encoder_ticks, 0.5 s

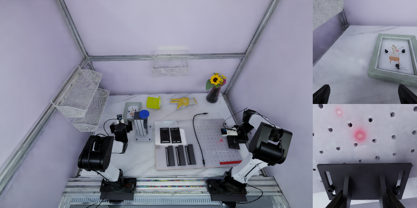R joints -27 102 66 -55 -1 -108, 273 -441 53, -1 1 -100, 99 -16 -1, 52. L joints -2 91 19 52 -21 0, 375 347 95, 89 32 -33, 29 -95 -12, 95. Camera -117 64 879, 65 3 -76, 2 -100 -3
1739,3207,2799,1427,2040,815,52,2027,3085,2262,2639,1811,2048,95

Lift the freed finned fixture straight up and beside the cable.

1859,3149,2822,1346,2041,909,42,2027,3085,2262,2639,1811,2048,95
